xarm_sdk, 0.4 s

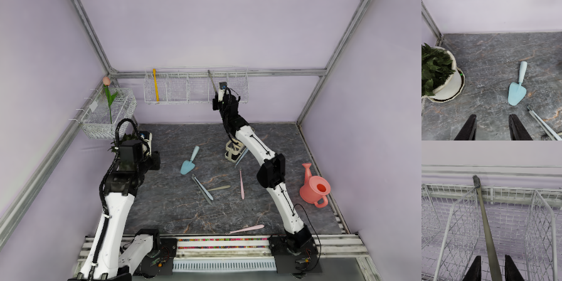R 644 3 338, 98 19 1, 19 -98 2, 25. L 300 292 285, 80 -4 -60, -5 -100 0, 35. Camera -114 54 884, 63 -1 -78, -1 -100 0
right.set_servo_cartesian([644.3, 3.4, 337.5, 49.5, -88.7, 141.6])
right.set_gripper_position(233)
left.set_servo_cartesian([300.0, 291.6, 284.9, 179.6, -53.2, -2.3])
left.set_gripper_position(325)

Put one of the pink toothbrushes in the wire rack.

right.set_servo_cartesian([643.1, 2.4, 342.7, 27.5, -88.2, 163.6])
left.set_servo_cartesian([300.0, 291.7, 284.9, 179.6, -53.2, -2.3])
left.set_gripper_position(332)
